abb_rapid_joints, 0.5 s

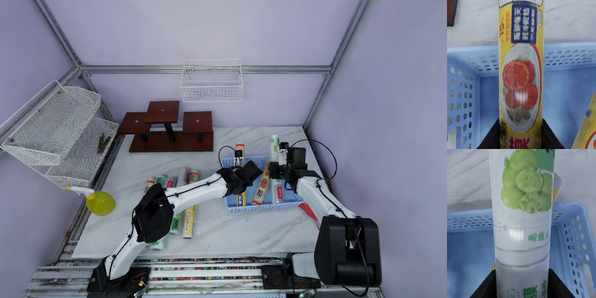R joints -4 82 51 -16 -7 0, 387 -302 118, 66 8 -74, 2 -100 -9, 46. L joints -59 135 115 -37 -30 -49, 374 -147 89, 67 -15 -73, -7 -99 13, 38. Camera -50 -61 793, 63 -1 -78, -2 -100 0
T_ROB_R: MoveAbsJ [-3.8,82.3,50.7,-15.9,-7.3,-0.1], vmax, fine, tool0;
T_ROB_R: g_MoveTo 46.0;
T_ROB_L: MoveAbsJ [-58.6,135.4,115.3,-36.6,-29.7,-48.5], vmax, fine, tool0;
T_ROB_L: g_MoveTo 38.1;

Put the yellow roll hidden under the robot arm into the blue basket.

T_ROB_R: MoveAbsJ [-2.0,85.4,68.0,-34.2,-4.2,-2.7], vmax, fine, tool0;
T_ROB_R: g_MoveTo 1.1;
T_ROB_L: MoveAbsJ [-56.2,133.5,113.6,-36.7,-29.5,-49.0], vmax, fine, tool0;
T_ROB_L: g_MoveTo 0.0;
